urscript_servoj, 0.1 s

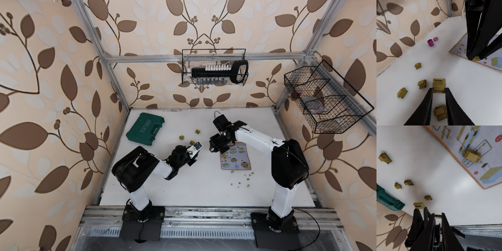R joints 34 109 84 -49 -16 87, 321 -26 107, 6 39 -92, -75 -59 -30, 13. L joints -36 99 27 45 0 22, 333 64 80, 72 -54 -43, -68 -66 -32, 24. Camera -135 51 881, 63 7 -78, 7 -100 -4
servoj([0.5970, 1.9099, 1.4733, -0.8477, -0.2864, 1.5101]) # right
rq_move(220) # right
servoj([-0.6290, 1.7200, 0.4640, 0.7888, 0.0085, 0.3799]) # left
rq_move(189) # left

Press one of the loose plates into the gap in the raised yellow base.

servoj([0.6349, 2.0282, 1.6851, -0.9201, -0.2884, 1.4756]) # right
rq_move(255) # right
rq_move(254) # left
